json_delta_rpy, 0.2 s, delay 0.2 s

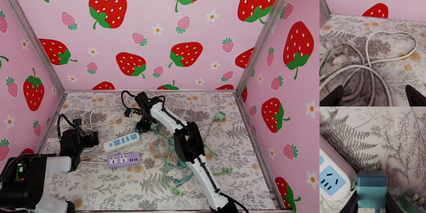R 437 39 37, 9 31 -95, 94 -34 -2, 39. L 386 314 72, 88 3 -48, 6 -100 6, 95. Camera -126 -54 887, 65 0 -76, -1 -100 0

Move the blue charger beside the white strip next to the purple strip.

{"right": {"position": {"x": -30.4, "y": 1.3, "z": 7.5}, "rotation": {"roll": 0.0, "pitch": -0.1, "yaw": 4.1}, "grip": 0.00}}
